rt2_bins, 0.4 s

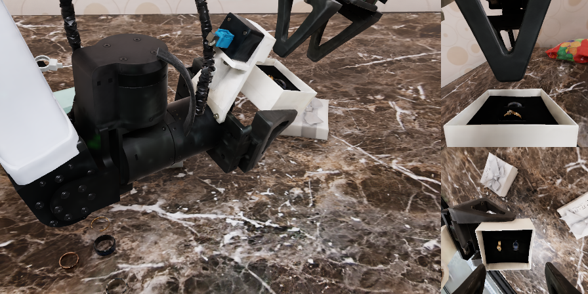R 291 -79 168, -14 46 -88, 62 -66 -44, 66. L 274 -41 111, 64 -76 -12, -76 -61 -22, 69. Camera -146 9 397, 76 0 -65, 0 -100 -1

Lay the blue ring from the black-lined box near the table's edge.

0 128 131 118 129 129 126 203 128 128 128 128 128 128 81
